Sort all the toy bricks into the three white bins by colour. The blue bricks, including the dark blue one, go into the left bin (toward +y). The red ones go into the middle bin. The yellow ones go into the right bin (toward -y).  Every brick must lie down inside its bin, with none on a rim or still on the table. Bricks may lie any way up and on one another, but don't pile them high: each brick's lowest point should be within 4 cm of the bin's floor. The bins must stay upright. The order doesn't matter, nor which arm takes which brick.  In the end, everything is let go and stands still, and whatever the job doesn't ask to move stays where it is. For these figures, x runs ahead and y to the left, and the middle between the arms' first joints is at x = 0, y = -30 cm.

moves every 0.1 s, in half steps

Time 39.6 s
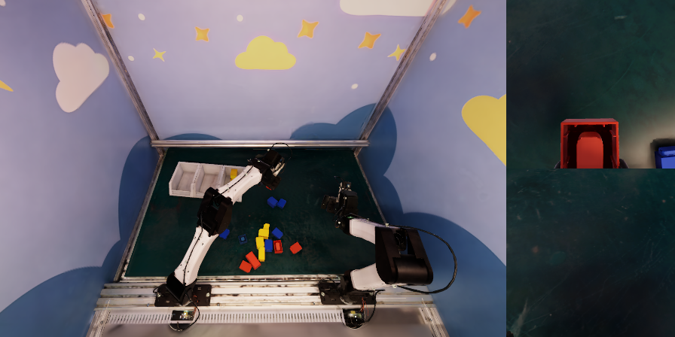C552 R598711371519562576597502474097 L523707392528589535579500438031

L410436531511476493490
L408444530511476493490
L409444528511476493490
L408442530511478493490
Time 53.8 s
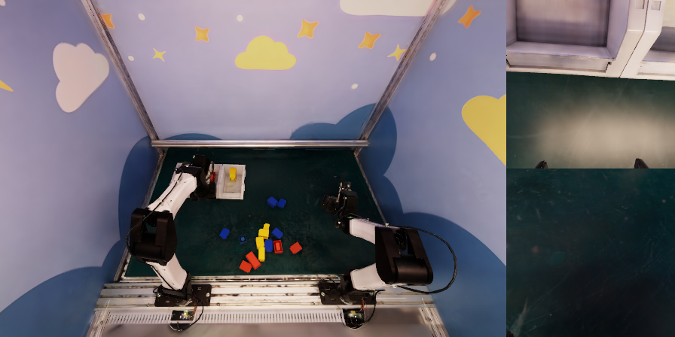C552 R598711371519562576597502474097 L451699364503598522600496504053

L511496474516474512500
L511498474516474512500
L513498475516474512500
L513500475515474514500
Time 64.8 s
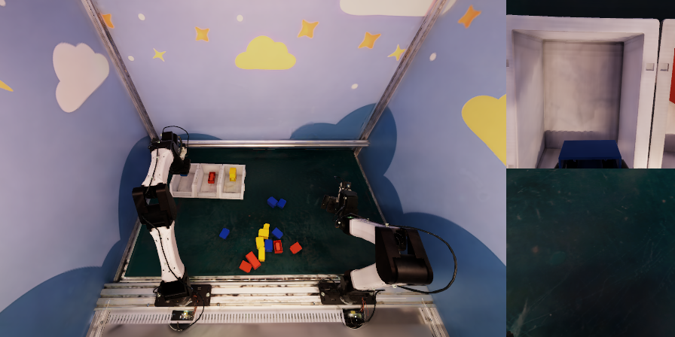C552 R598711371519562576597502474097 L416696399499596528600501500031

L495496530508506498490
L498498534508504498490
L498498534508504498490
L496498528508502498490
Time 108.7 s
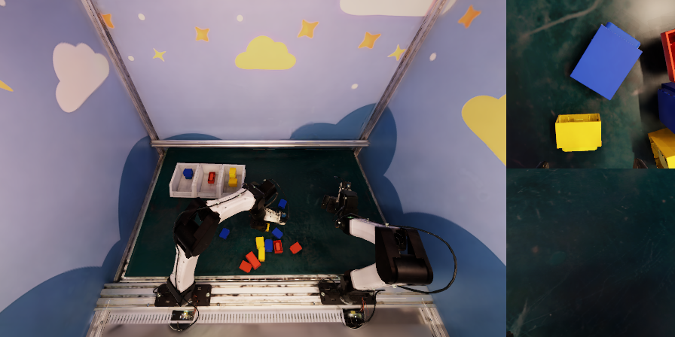C552 R598711371519562576597502474097 L513717340524597493480497402051

L517526511503496495500
L517520511505496496500
L515518510502496497500
L514516508502496497500
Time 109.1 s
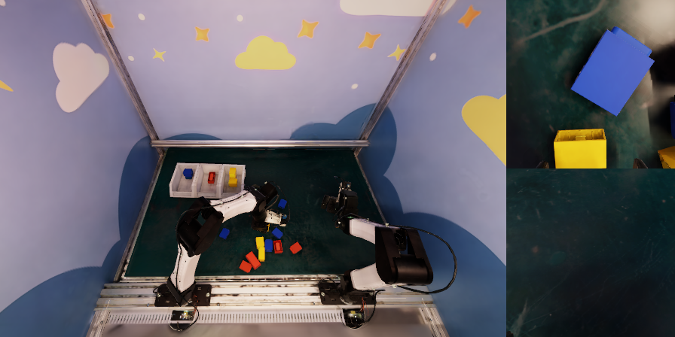C552 R598711371519562576597502474097 L514720341524597493480498402051

L512518507502496497500
L513518506502494497500
L511514505502494497500
L510508506
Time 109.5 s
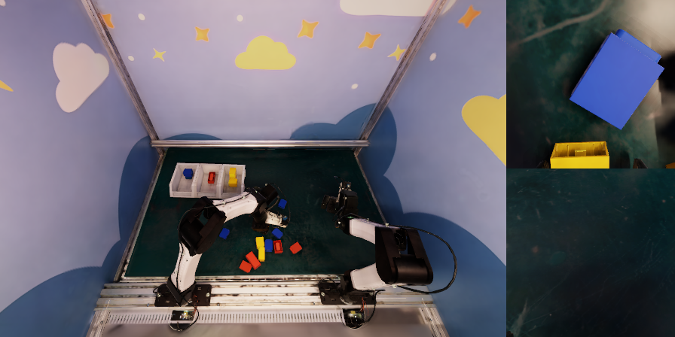C552 R598711371519562576597502474097 L515723340525597493480498402051

L509502508
L507500507
L507500507
L506500506
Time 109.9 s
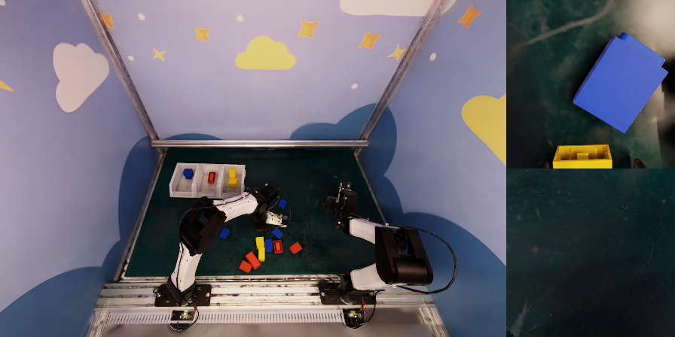C552 R598711371519562576597502474097 L515723341525597494481499402051

L506500506
L502500504
hold
hold
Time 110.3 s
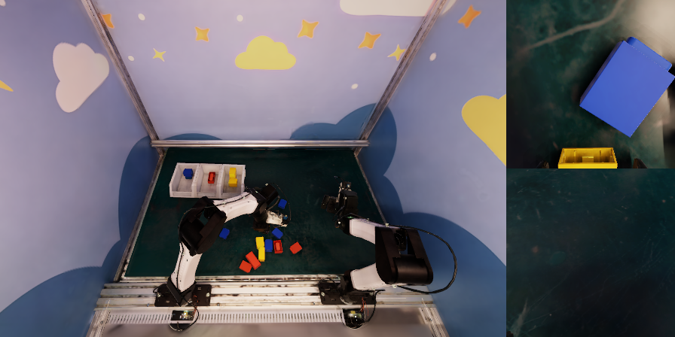C552 R598711371519562576597502474097 L516723341526596494482499402051

hold
hold
L500500500500502500460
L500500500500502500460
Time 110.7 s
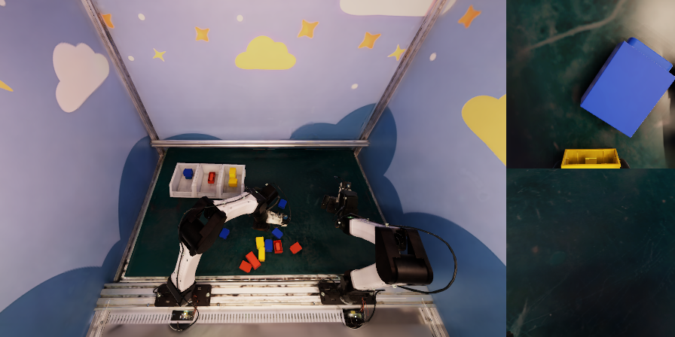C552 R598711371519562576597502474097 L516723341526596495482499402031

L500500500502502501468
L500500500500500500470
L500500500500500500470
L500500500500500500470
L491470504501492503490
L480438506500482504490
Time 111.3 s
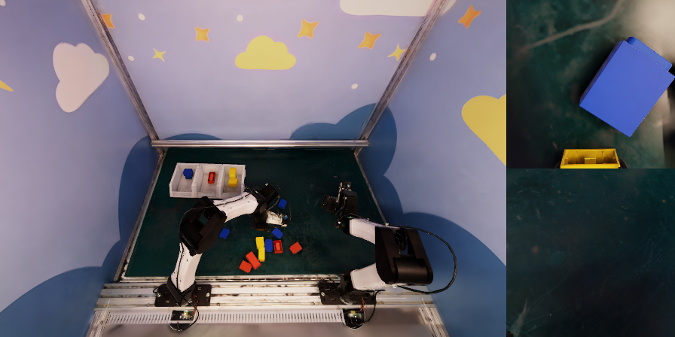C552 R598711371519562576597502474097 L515723341525597494483498401030

L471412513500468507490
L470388521503458507490
L463374533507450504490
L454378540506444506490
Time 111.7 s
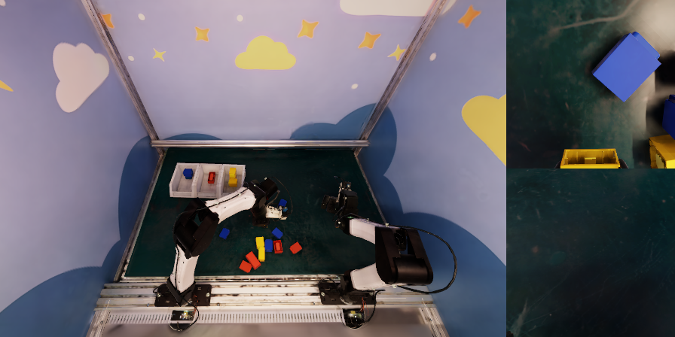C552 R598711371519562576597502474097 L512712343523597497500496400030

L443390542505442508490
L440400543504442509490
L435408547504442509490
L434412553505442508490
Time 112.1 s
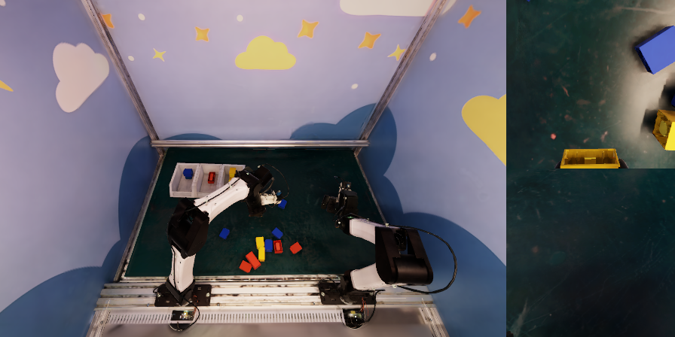C552 R598711371519562576597502474097 L505701350520598502527497404030

L432420559507444507490
L432430564507444507490
L432446568508446505490
L432460571506446506490
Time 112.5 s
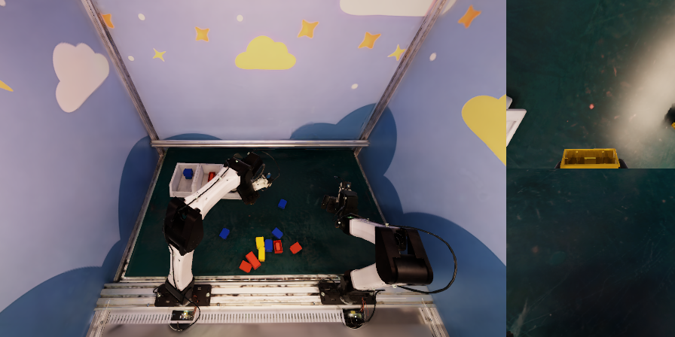C552 R598711371519562576597502474097 L497691360517598510551500414030

L433480574504446505490
L436492576504444505490
L438500577504444505490
L441498579507446504490
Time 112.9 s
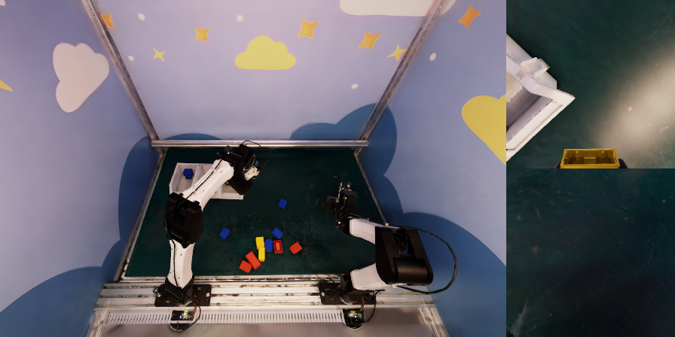C552 R598711371519562576597502474097 L488692372513598514572501431030

L445502581511446502490
L445506581511446502490
L448512583512446500490
L451516590515444498490
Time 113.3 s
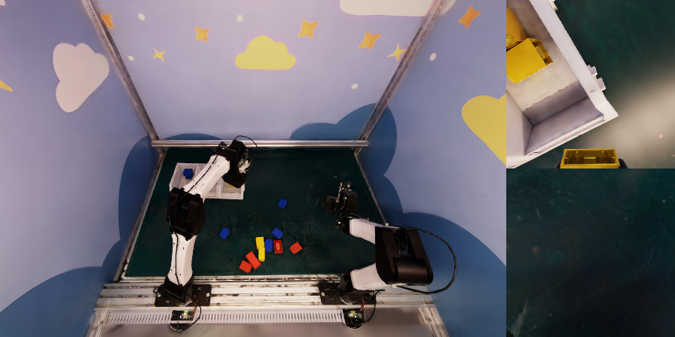C552 R598711371519562576597502474097 L481696382509598518587501450030

L457526588517444496490
L460532586518444497490
L472516567517460499490
L479516560518462497490
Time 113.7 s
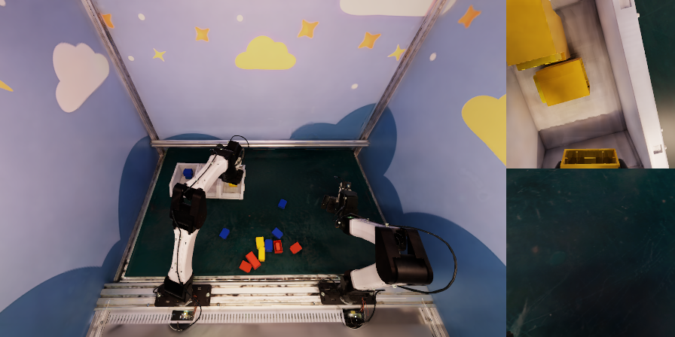C552 R598711371519562576597502474097 L476704391505598521596501471030

L483512558518464497490
L481518557518464497490
L480518544513472499490
L479518537512476500490
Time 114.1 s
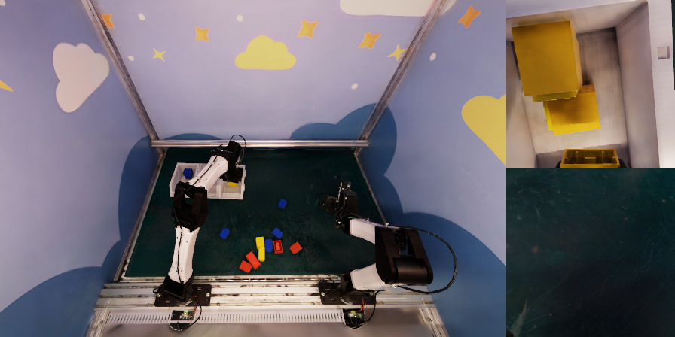C552 R598711371519562576597502474097 L476707396505596526599499484030

L482516529511480502490
L483518527508484503490
L482520524507486504490
L483518523507488504490
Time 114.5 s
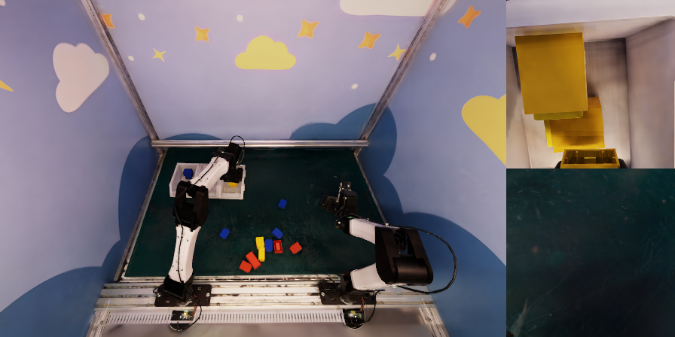C552 R598711371519562576597502474097 L476711398504596528599499489030

L482512522508488503490
L482510522508488503490
L482512522508488503490
L481510519507490504490
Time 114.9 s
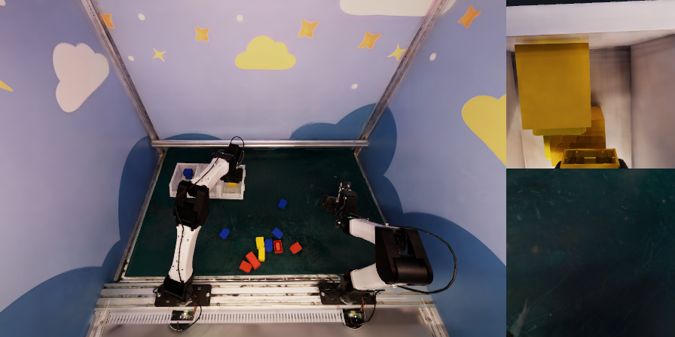C552 R598711371519562576597502474097 L476713399504596529600498491030

L482506517504490505490
L482502514504492505490
L482498514507492504490
L483490515507494504490
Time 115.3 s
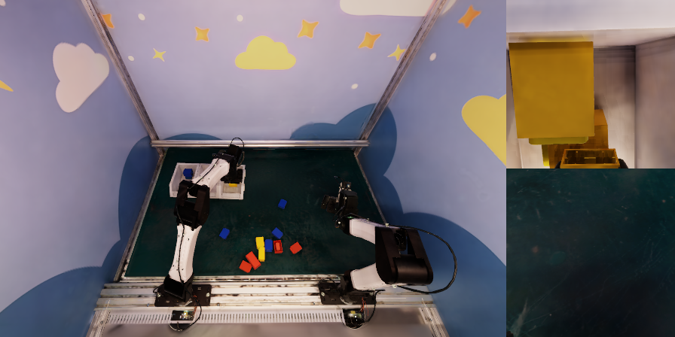C552 R598711371519562576597502474097 L476714399504596528600498492030

L483492515507494504490
L483492515507494504490
L484492514507494504490
L484492514507496504490
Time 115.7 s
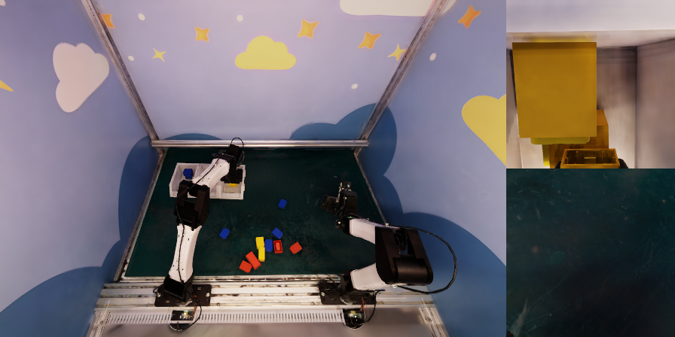C552 R598711371519562576597502474097 L476714399503596529600498494030

L487490513507496504514
L487490513507496504509
L486464503507498504508
L495442485
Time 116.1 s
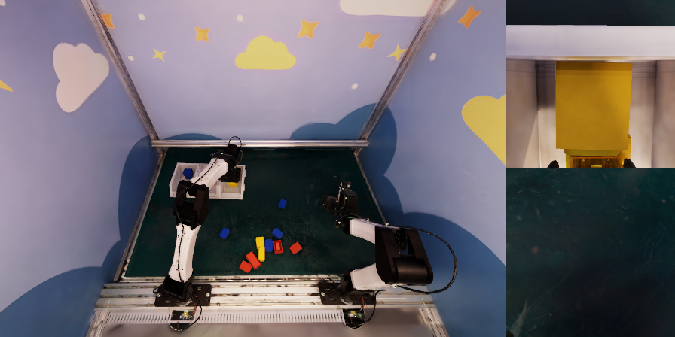C552 R598711371519562576597502474097 L472714402499595532600502497039

L512406462
L521368447499508494500
L543354439501516494500
L559362433504522493500
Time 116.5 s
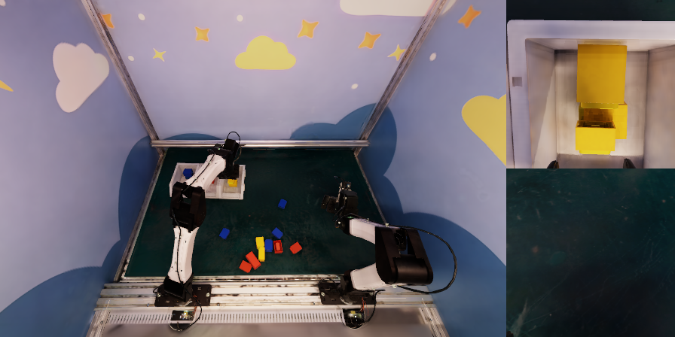C552 R598711371519562576597502474097 L472701398499595532600502496039

L578406424499526494500
L589444421496528495500
L589472426493528496500
L587482429495528497500
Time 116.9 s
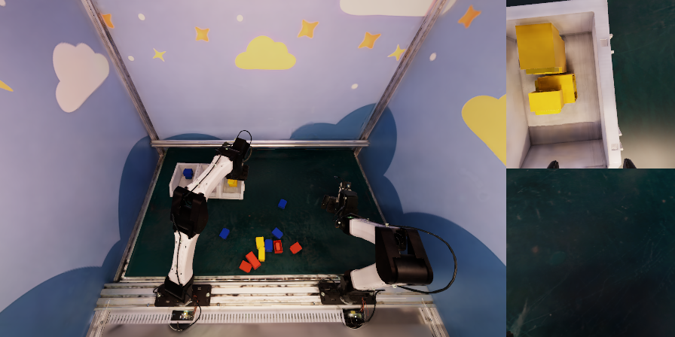C552 R598711371519562576597502474097 L484695391503594533599502485039

L585488433496526495500
L587488436499526494500
L587490444500526493500
L589490447503526492500
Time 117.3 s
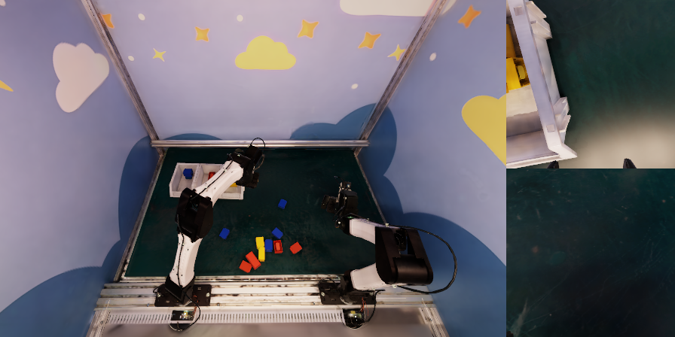C552 R598711371519562576597502474097 L496698383505595531597503474039

L587494451504526490500
L587500451503526492500
L589500452503526492500
L590502455503526492500
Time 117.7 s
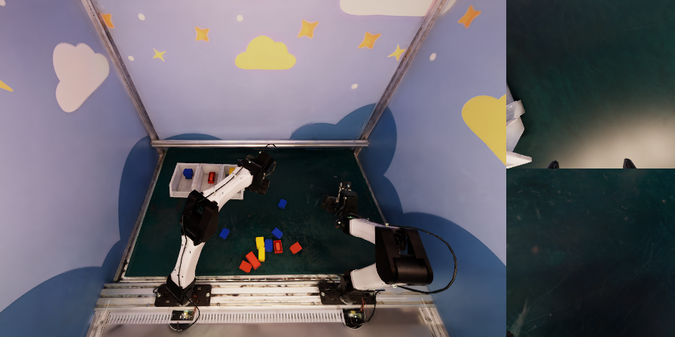C552 R598711371519562576597502474097 L507700378510594532594502465039

L591512453501526494500
L589524452500528496500
L581532454498526496500
L571538457497524498500
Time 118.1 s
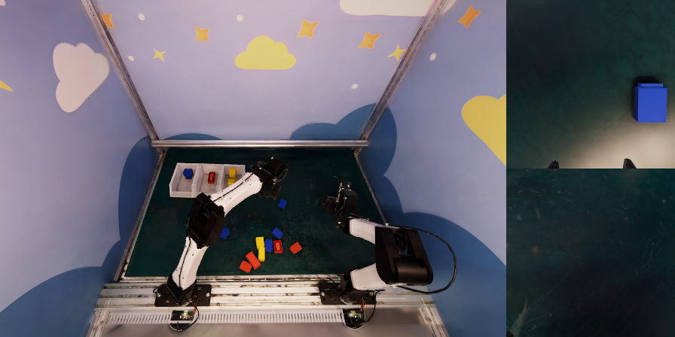C552 R598711371519562576597502474097 L520701373516593534590501456039

L559536462496522500500
L543526468496518500500
L538520469496516500500
L537516471496516500500
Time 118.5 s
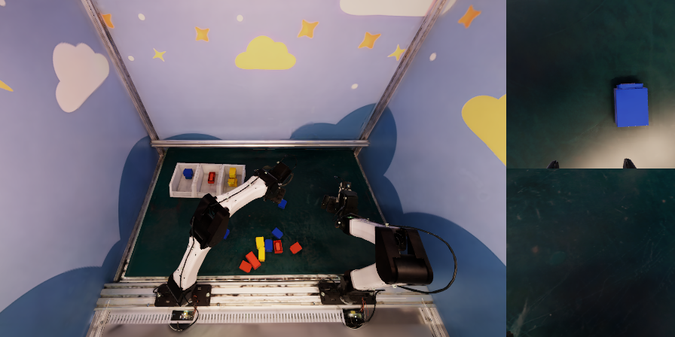C552 R598711371519562576597502474097 L524704371517592534587501452039

L538518469496516500500
L538518469496516500500
L537514471496514500500
L535510475497514498500
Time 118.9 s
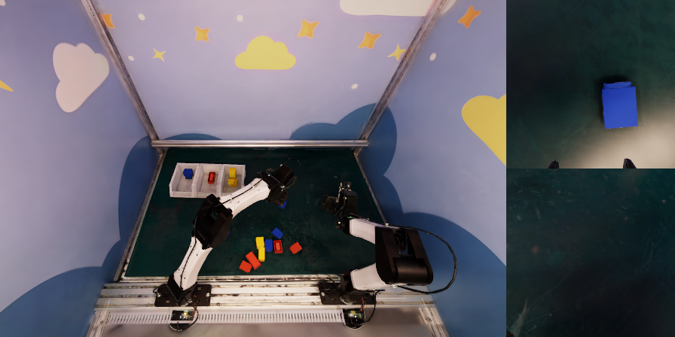C552 R598711371519562576597502474097 L527707370518593533586502449039

L536508476498514499500
L535504477498514499500
L533502478498512499500
L526500481497512498500
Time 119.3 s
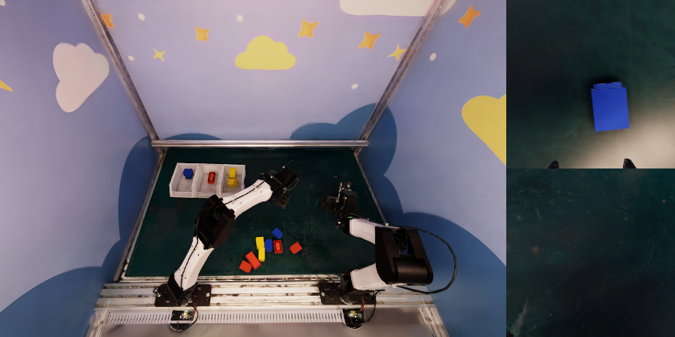C552 R598711371519562576597502474097 L529708369518593533585502448039

L521498482497510498500
L520496484497510498500
L521498482497510498500
L518498483497510498500
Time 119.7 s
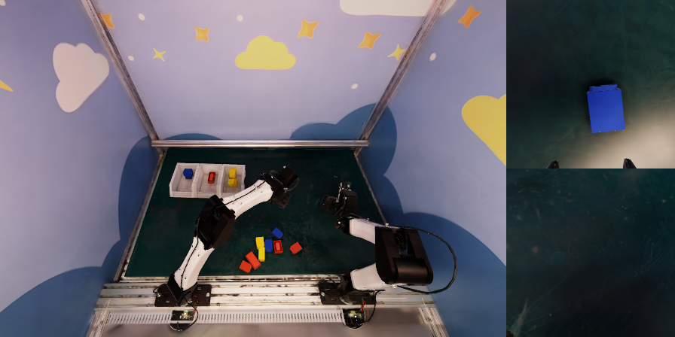C552 R598711371519562576597502474097 L531707368519592533584502446039

L512502484497508498500
L507504488496504500500
L501504494
hold
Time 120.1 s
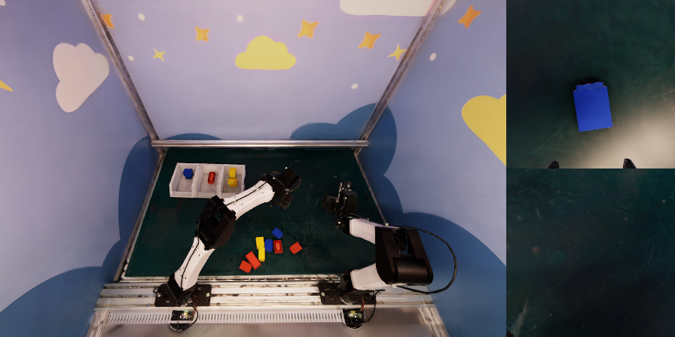C552 R598711371519562576597502474097 L532707367521593531583501444039

hold
hold
hold
hold
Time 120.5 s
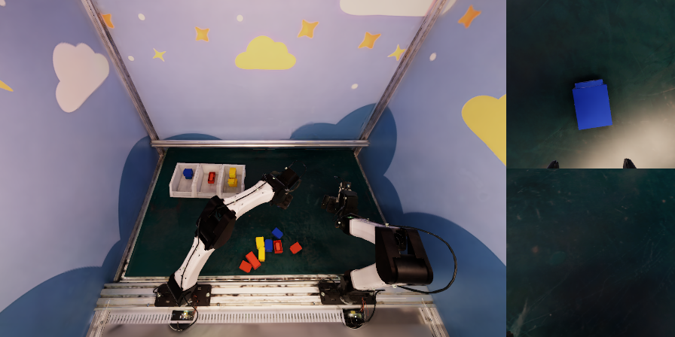C552 R598711371519562576597502474097 L532708366520593531583501444039

hold
L508516505500486500514
L517532511501474498514
L518548516500472500508
